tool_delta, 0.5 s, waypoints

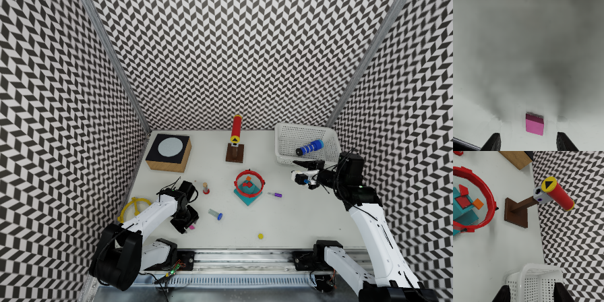R 269 610 397, -65 42 64, 9 -79 61, 38. L -167 854 248, 12 99 -12, 68 1 73, 49. Camera 881, 0 79 62, 100 0 0

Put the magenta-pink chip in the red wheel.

R500500500500500500501 L501504513500500499501
